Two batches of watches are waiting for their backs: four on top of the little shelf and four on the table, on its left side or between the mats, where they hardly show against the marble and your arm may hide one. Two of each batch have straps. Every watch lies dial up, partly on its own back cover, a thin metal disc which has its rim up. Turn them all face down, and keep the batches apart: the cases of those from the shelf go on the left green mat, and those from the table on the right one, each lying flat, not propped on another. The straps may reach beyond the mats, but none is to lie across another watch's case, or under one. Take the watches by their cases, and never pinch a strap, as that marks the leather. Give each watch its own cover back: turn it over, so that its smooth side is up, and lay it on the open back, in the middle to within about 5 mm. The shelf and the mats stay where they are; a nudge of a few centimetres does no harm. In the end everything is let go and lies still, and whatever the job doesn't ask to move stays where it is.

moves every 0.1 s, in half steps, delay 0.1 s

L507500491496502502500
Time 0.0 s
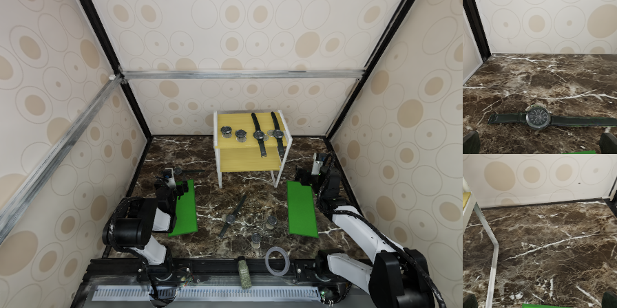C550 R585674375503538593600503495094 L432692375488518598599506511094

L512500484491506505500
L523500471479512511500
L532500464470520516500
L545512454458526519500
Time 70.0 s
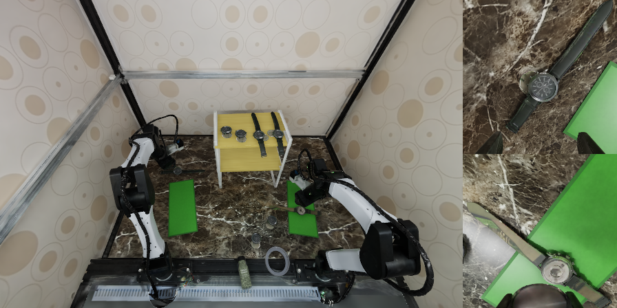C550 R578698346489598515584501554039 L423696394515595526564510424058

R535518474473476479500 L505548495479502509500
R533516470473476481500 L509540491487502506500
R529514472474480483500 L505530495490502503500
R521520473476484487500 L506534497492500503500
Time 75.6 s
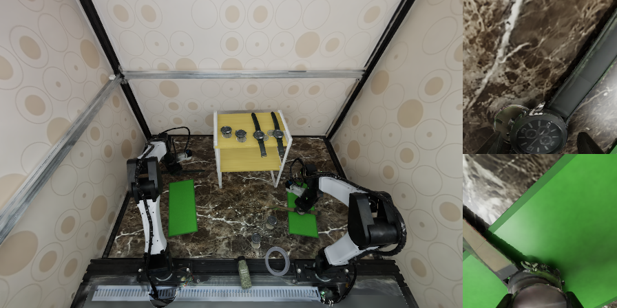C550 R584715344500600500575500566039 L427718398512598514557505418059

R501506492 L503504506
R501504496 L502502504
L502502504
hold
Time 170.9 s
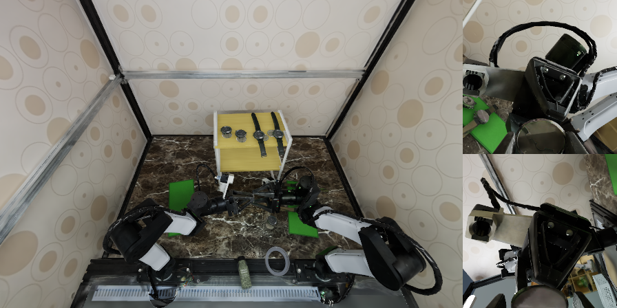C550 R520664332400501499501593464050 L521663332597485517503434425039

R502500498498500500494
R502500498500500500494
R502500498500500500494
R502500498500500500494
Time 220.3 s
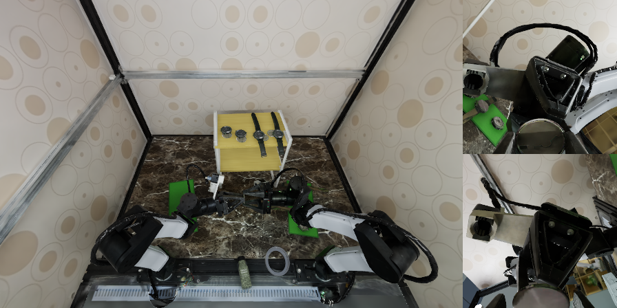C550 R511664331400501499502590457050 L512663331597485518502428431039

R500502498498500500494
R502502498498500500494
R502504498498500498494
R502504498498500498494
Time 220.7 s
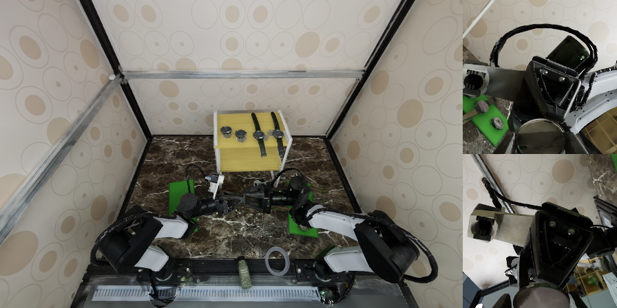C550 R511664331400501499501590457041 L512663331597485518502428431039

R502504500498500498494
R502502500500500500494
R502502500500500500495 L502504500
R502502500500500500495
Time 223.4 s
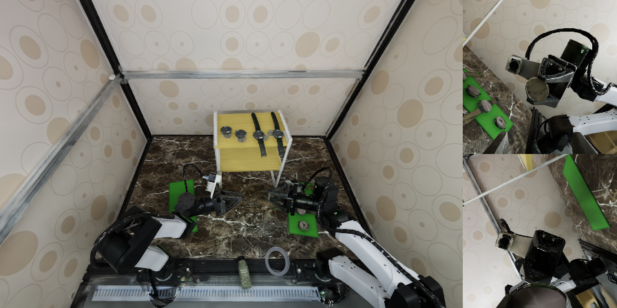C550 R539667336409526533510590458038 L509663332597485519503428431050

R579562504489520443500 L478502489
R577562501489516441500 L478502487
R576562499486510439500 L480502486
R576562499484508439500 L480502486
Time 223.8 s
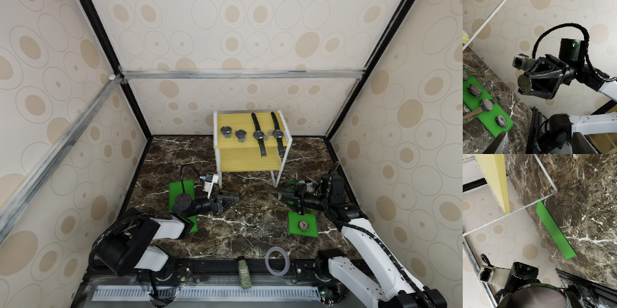C550 R550673340424549542528584454038 L506663332597485519503428431050

R578560494484504439500 L480502486500504500504
R579564490482500440500 L482504486
R579564484480496440500 L482504486500502500505
R578558482480492440500 L484504486
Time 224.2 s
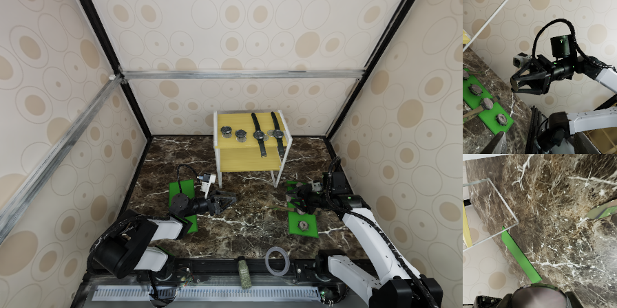C550 R562683342443571541548569446038 L504663332597485519502428431054

R577558472479488442500 L484506488
R578558464477488442500 L484504488
R574556450473484445500 L485506490
R569552439471482445500 L484504488
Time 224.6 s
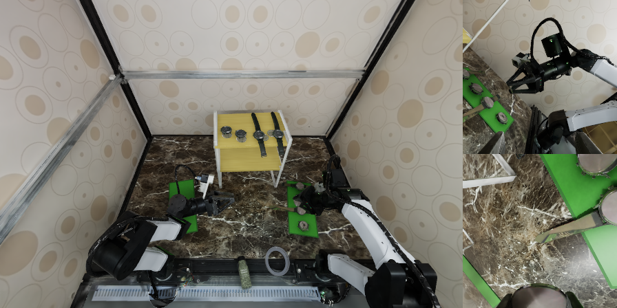C550 R573692339463587532566549443038 L502663332597485519502428431055

R558546432467480448500 L486504488
R548542430466478450500 L488506487
R533530440469482463500 L491506489
R525532440468482466500 L491506491
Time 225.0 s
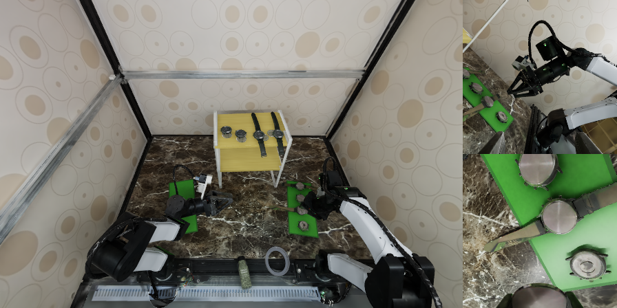C550 R580698334482596520580526446038 L501663331597485518502428430055

R521532443466482468500 L489506491
R516528448468484472500 L491508491
R516528454471488477500 L491508489
R515526460473492481500 L491506489
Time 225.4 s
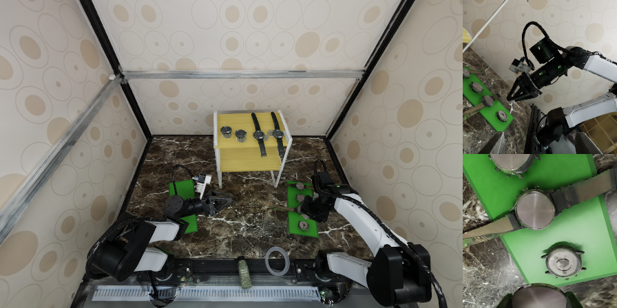C550 R581702331493599511586512450038 L500663331597485518502428431055

R513526460474492483500 L491506491
R509524463476494487500 L493506491
R510520465481496490500 L493506491
R508522467485498494500 L493506491
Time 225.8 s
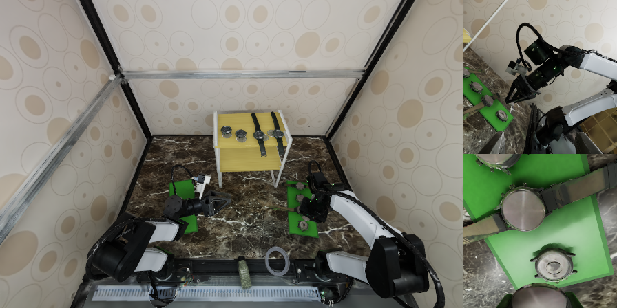C550 R582705330498600506588505452038 L500663331597485518501428430055

R506524469485498494500 L493508491
R504524469485498496500 L493506493
R505516473485498496500 L496502497
R505512473487498496500
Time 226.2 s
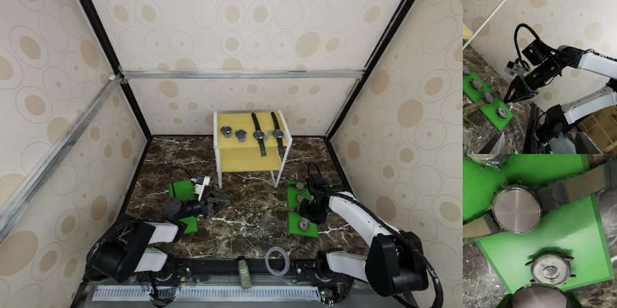C550 R582707329498600505588504452038 L499664330597485518502428431055

R505508471487498496500
R505506471485498496500
R506506469485498496500
R506506469485498496500
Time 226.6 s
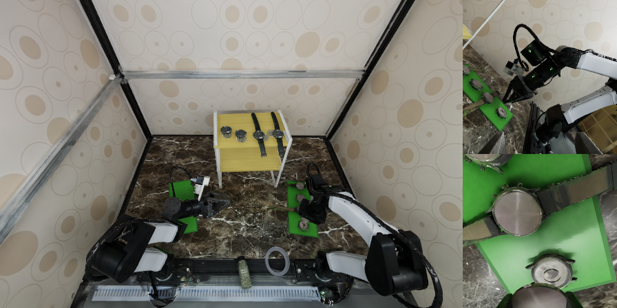C550 R582708329498600506588504452038 L499664330597485518501428431055

R505504471485498496500
R505504473488498498500
R504504481492498499500
R503502490
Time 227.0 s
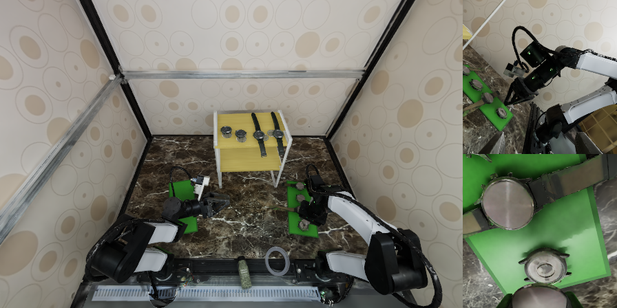C550 R582708326500600501588501453038 L499664330597485518501428431055

R501500496
hold
hold
hold
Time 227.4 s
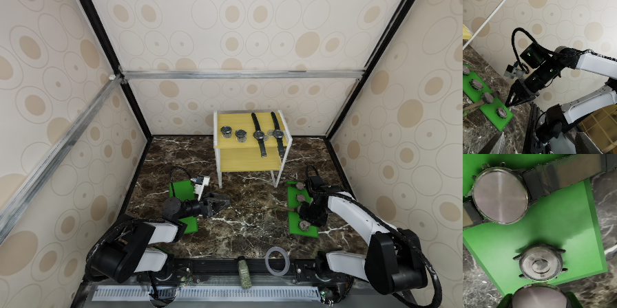C550 R583708326500600500589500454038 L499664330597485518501428431055

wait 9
R500506500
R500514500
R500524498
R500528500
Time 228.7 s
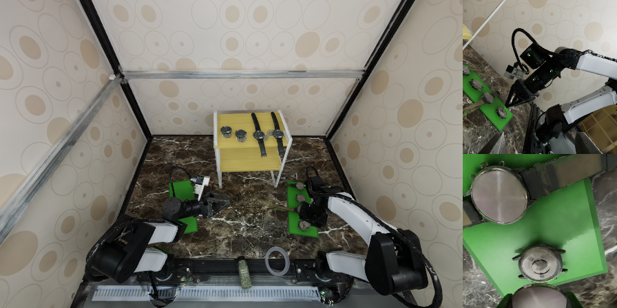C550 R583710325500600500589500454038 L499664330597485518501428431055

R500524504
R501522506
R501522506
R500524504
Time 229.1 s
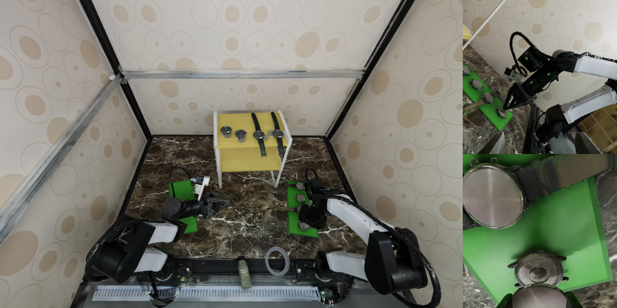C550 R583712325500600500589500454038 L499664330597485518501428431055

R500520502
R499520504
R499520504
R500516502
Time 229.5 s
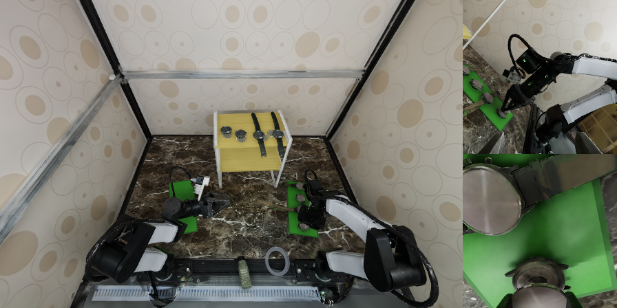C550 R583715325500600501589500454038 L499664330597485518501428431055

R500512502
R500508502
R500506500
R500506500
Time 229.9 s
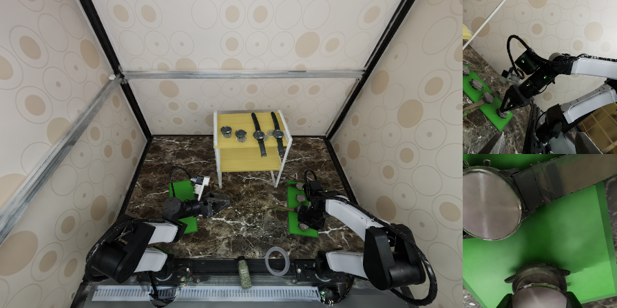C550 R583715325500600501589501454038 L499664330597485518501428431055

R500506498
R500506498
R498504498
hold
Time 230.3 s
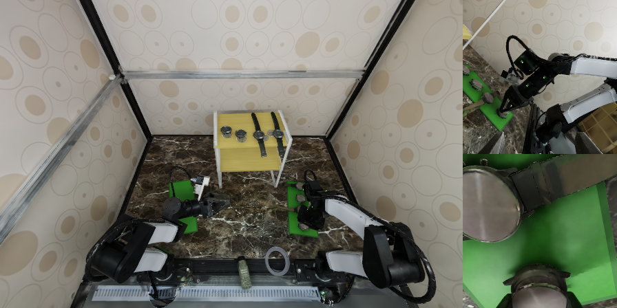C550 R583716325500600500589500454038 L499664330597485518501428431055

hold
hold
R500500500498502500514
R500500500500502500511
R500500500500502500506
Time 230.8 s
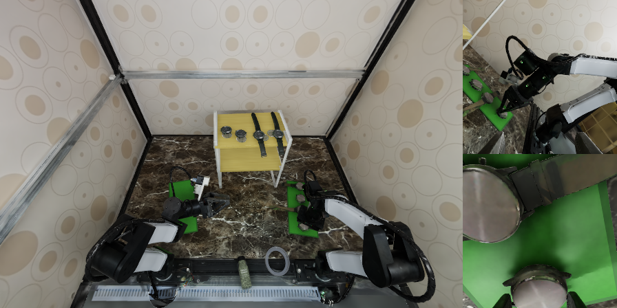C550 R583716325500600499589500454050 L499664330597485518501428431055

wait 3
R500484502
R500470502
R498444502
R497418506
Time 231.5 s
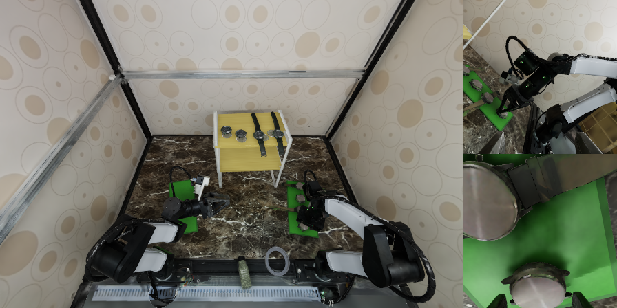C550 R583714325500600500589500453050 L499664330597485518501428431055

R485394506506494499500
R472380499506488499500
R455372495512476499500
R451368496516472496500
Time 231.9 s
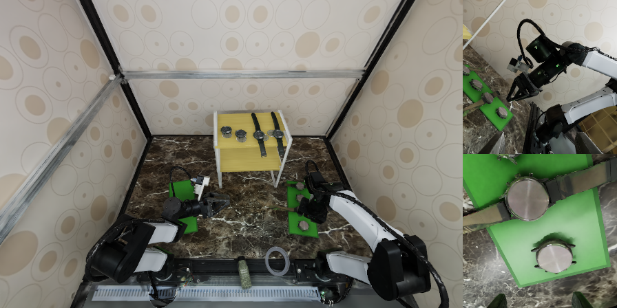C550 R578697329498600507591505459050 L499664330597485518501428431055

R450368502519470494500
R451368512521470493500
R452370522523470493504
R451376530525470491500
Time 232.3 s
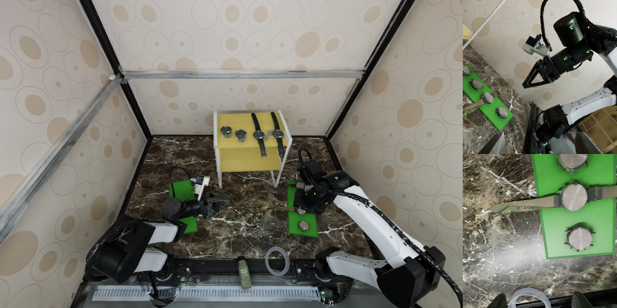C550 R567675332494598520597510479051 L499664330597485518501428431055

R451382540525470491505
R449384547527468491500
R451384556531466490505
R447384561533464490500
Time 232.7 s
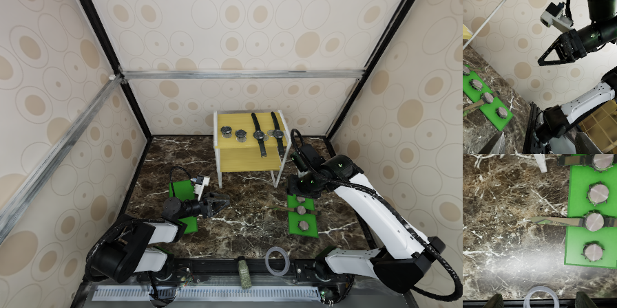C550 R556657339490594532599512496056 L499664330597485518501428431055

R446388569533464490500
R445390575535464490500
R444396584535464490505
R444400587537464489505
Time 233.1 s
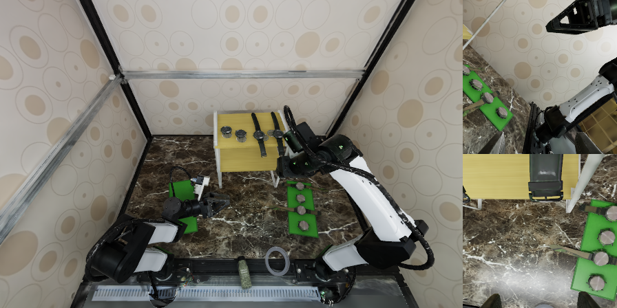C550 R546640351485588545598510515060 L499664330597485518501428431055

R445408595537462489500
R444416600539462489500
R454436588537464491500
R467456573531468492500
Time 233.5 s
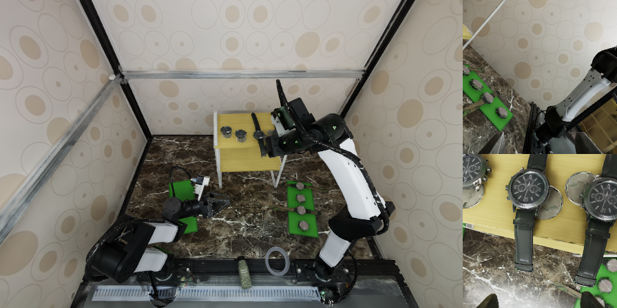C550 R536627367477579556594504533062 L499664330597485518501428431055

R477468555527474493500
R479462543526480499500
R477470541525484503500
R477474541523486505500
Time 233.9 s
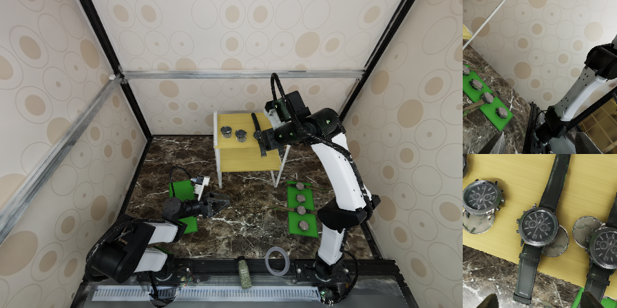C550 R534626371475577558590497543062 L499664330597485518501428431055

R477478543523488505500
R480470537523488507500
R483462528523492509500
R489460524521494509500
